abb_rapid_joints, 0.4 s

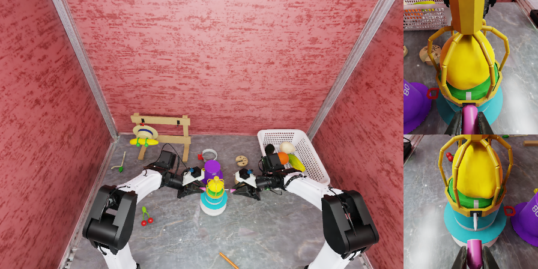R joints 14 101 62 -27 -58 -61, 318 -76 129, 0 87 -49, 100 -1 0, 13. L joints -15 102 63 -25 59 60, 320 68 133, 0 -88 -47, -100 0 0, 14. Camera -97 72 888, 69 0 -72, 1 -100 2
T_ROB_R: MoveAbsJ [14.2,100.9,62.4,-26.9,-58.3,-61.4], vmax, fine, tool0;
T_ROB_R: g_MoveTo 13.3;
T_ROB_L: MoveAbsJ [-14.9,101.5,62.8,-24.9,58.8,59.7], vmax, fine, tool0;
T_ROB_L: g_MoveTo 14.2;

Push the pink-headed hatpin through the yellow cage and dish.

T_ROB_R: MoveAbsJ [14.3,100.5,62.1,-26.2,-58.8,-60.6], vmax, fine, tool0;
T_ROB_R: g_MoveTo 0.0;
T_ROB_L: g_MoveTo 0.0;
